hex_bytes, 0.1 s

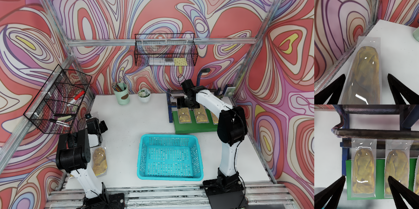R 185 744 633, -1 91 42, 100 0 3, 92. L -422 831 532, -42 57 71, 86 0 51, 92. Camera 880, -1 75 66, 100 1 0

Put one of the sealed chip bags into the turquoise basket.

7F17F38178027EC7FD0008047FF7FE800800800000
